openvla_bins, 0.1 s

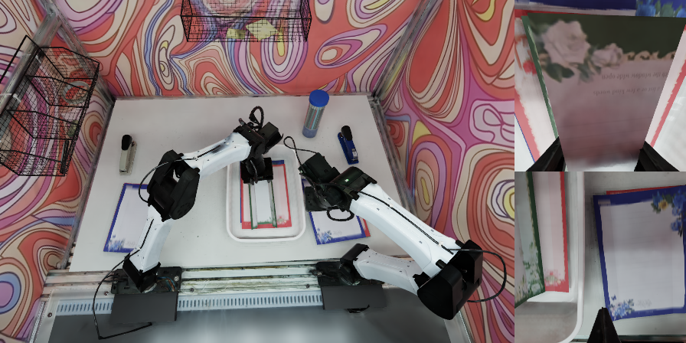R 177 87 818, -1 20 98, 100 -6 2, 0. L 11 32 950, 16 50 85, 98 -14 -10, 50. Camera 900, 1 -49 -87

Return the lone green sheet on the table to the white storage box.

128 128 128 128 128 128 0 128 128 128 128 128 128 126
